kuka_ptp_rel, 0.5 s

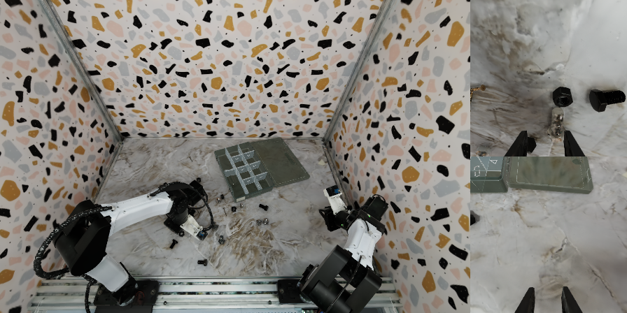R joints -45 66 38 -38 -40 -56, 246 -397 123, 68 24 -69, 33 -94 0, 25. L joints -41 93 59 -56 -9 82, 221 147 62, 10 12 -99, -84 55 -2, 32. Camera -131 -47 883, 65 -2 -76, -1 -100 1

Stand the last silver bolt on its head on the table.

R: GRIP(24.7)
L: PTP_REL {A1 -2.51, A2 0.72, A3 -1.14, A4 -1.16, A5 -6.73, A6 -1.73}
L: GRIP(32.6)
